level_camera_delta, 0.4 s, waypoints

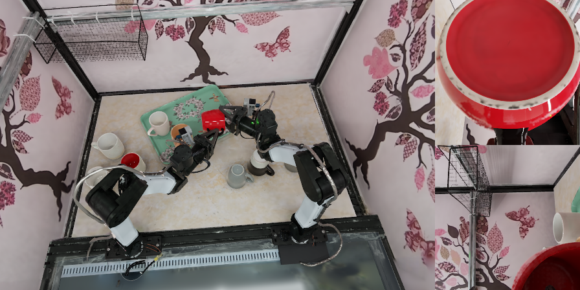R 5 725 550, -84 -1 54, -2 100 -2, 44. L -22 765 483, 60 2 80, 1 -100 2, 13. Camera 956, -2 87 49, 100 2 0

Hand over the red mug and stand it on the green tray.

R492503505501499499456 L500500500500500500487
